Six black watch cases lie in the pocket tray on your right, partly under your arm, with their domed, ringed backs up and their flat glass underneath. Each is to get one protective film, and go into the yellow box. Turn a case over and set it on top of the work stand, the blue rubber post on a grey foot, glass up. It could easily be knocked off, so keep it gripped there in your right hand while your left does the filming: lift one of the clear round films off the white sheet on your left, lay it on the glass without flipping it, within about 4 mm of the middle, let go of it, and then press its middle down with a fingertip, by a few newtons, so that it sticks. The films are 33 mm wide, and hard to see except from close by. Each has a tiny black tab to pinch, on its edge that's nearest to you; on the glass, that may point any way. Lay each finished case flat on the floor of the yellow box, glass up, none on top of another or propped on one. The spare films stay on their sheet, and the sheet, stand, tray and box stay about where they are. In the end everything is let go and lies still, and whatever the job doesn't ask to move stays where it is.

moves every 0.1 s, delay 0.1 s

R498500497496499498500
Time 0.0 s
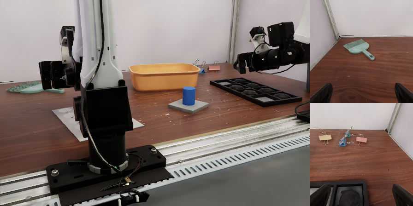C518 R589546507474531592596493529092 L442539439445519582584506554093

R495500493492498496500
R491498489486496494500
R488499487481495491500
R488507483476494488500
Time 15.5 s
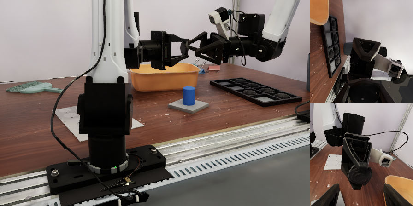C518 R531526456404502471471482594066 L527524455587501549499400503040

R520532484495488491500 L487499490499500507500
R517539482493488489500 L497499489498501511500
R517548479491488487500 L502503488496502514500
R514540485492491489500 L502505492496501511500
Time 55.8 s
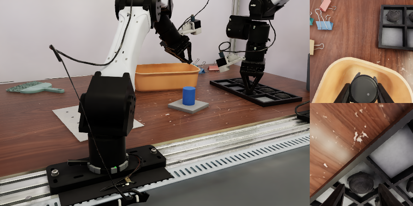C518 R580559467497600503538498593049 L534541502552577536547509412038

R501504499499500498500 L499521503496501501500
R502506498498500497500 L498535503493502502500
R504508498497501497500 L497549499489502502500
R503508498498501497500 L496555492487501503500
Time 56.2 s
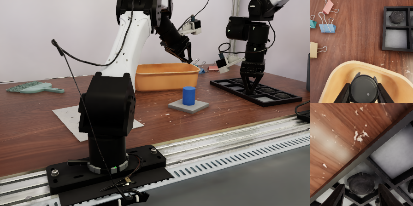C518 R580560466498600501538499593049 L534543505553577536546510412038

R503507499498500497500 L497553488487501503500
R503508498498500497500 L499540489490501502500
R503509498497500497500 L499533490492501501500
R503506499498500497500 L499529491492500501500
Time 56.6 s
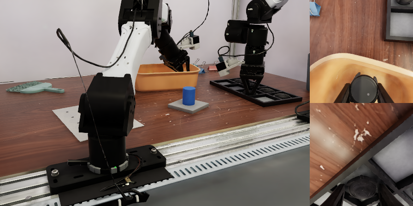C518 R581562466500600500538500593049 L533556504551581529546503411038

R503506499498500497500 L500527491493500501500
R503506499 L500524491493500501500
R503506499 L500521492494500501500
R503506499499500498494 L500517492495500501515
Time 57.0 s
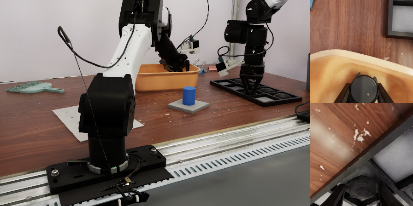C518 R581562466501600499538501593049 L533559504551582528546502411038

R502506498499500498494 L500516492495500501515
R502506498498500498488 L500516492495500501510
R503506497498500498488 L500516492495500501500
R503506497498500498488 L500516492495500501500
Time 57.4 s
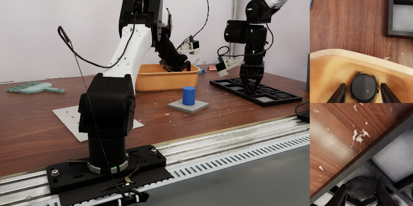C518 R581562466501600500538500593041 L533559504551582527546501411051

R503506497498500498488 L500514494496500501500
R503506497498500498494 L500510495497500500500
R503506497498500498494 L500506497
R501501499500500500494 L500496498499500500500
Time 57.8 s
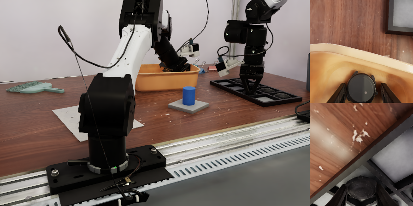C518 R581562466501600500538500593041 L533561503551582526545500411051

R500497500502500501504 L500486499501500500500
R499492502503500503500 L500471501504500499500
R498488503505500505500 L501457502507500499500
R496484504506500506500 L501442502509499498500
R495482505507500507500 L500428502512499497500
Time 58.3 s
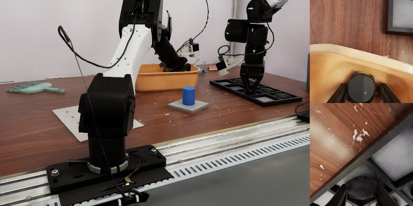C518 R581561466499600501538499593041 L533561502551582525545499411051

R495482505507500506500 L500416506515499495500
R496487503505500505500 L501426507514499496500
R498490502503500503500 L501440507512499496500
R493483502505499508500 L497454496504496491500
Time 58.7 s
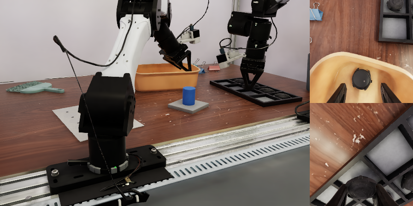C518 R579557467495600506538496592041 L533548502552580530545504411051

R487473503508498514500 L493457486498493485500
R478470500507495521500 L489454479494490480500
R471473498505492524500 L487447481496488477500
R466479495502489525500 L489445483496487476500
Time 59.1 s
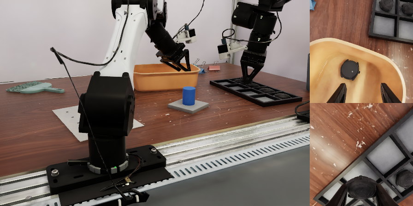C518 R576551467482598511537496593041 L530548494558578524551489415051

R464481494501488526500 L492448483496488475500
R462478494501488528500 L494452483495488475500
R461475495502488530500 L493455481494489475500
R459473495502488531500 L492455480494489475500
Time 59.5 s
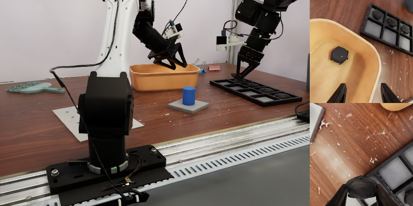C518 R568548464461592506528506596041 L526544485570568523558466426051

R459472495503487531500 L491454481494489476500
R458471495503487532500 L491454481494489476508
R458469495504487532500 L492454481495489476508
R458467496504487533500 L491456480494489476505
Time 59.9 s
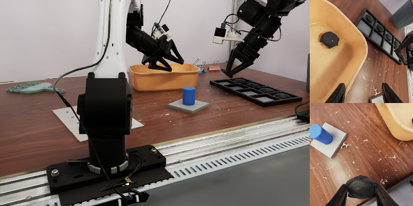C518 R558545461439579499516514598041 L522541476580556523557443441057

R458465496504487533500 L491457479494489476500
R458465495503487533500 L490457481494489476500
R459466494502487533500 L489458480494490477500
R459465493502487533500 L489458481495490477500
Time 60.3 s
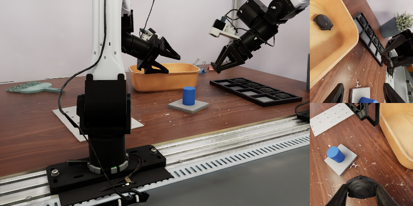C518 R549540460421561492502516599041 L519538466587542526550423460059

R460463492503487533500 L488458481495490477500
R460460492504487534500 L488459480494490477500
R461458492504487535500 L488459481495490478500
R463456493505488535500 L488460481495490478500
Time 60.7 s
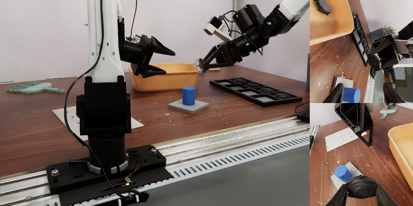C518 R538537457410539481488519598041 L515535457591528532535408480059

R466454492505488534500 L488461482496491479500
R476456494507491528500 L491462491500494485500
R481457494507492526500 L502463500501494486500
R484459495507494523500 L510464505502493487500
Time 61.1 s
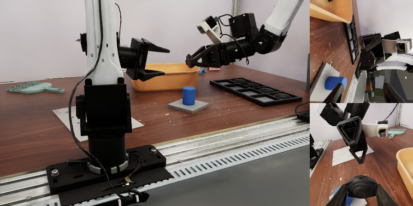C518 R529533455405518473476517596041 L512532450591515539518402498059

R486467495506495520500 L512468504502493488500
R490470497506496515500 L512470508504493491500
R494471499506498513500 L508473513505493493500
R496475500506499510500 L507477513506493495500
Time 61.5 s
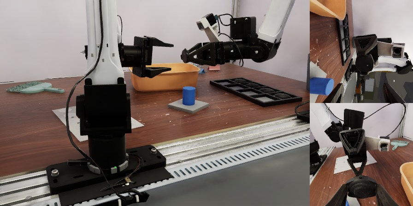C518 R526530454405507469470513594041 L516529449590508542507400504059

R497481500505500508500 L507481512505494496500
R497485501504500506500 L507482510505494496500
R497486501504500505500 L507483510505494496500
R497488501503500504500 L505484509505495497500
